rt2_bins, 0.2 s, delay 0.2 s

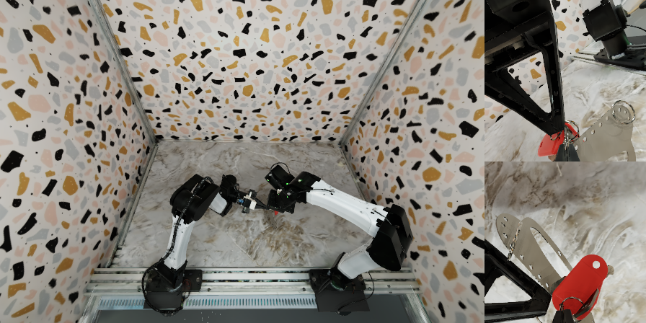R 234 -75 140, 20 17 -96, -24 -95 -22, 2. L 243 -47 119, -39 -92 0, -77 33 -54, 2. Camera -144 77 874, 64 -3 -76, -1 -100 3

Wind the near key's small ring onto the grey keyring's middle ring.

0 131 128 128 134 148 132 255 129 127 128 128 128 127 255
